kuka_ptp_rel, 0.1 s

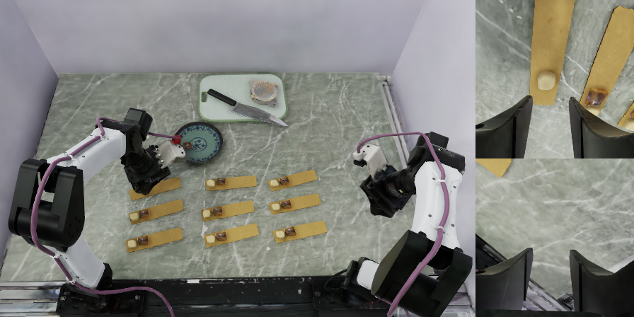R joints -27 71 57 -71 -22 -74, 190 -368 129, 25 29 -92, 74 -67 -1, 40. L joints -14 97 63 -48 11 49, 288 225 51, 8 -22 -97, -90 -43 2, 40. Camera -179 6 955, 52 -3 -85, -2 -100 3

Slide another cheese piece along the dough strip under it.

R: GRIP(39.6)
L: PTP_REL {A1 -0.01, A2 0.17, A3 -0.40, A4 0.71, A5 0.00, A6 -0.01}
L: GRIP(40.0)
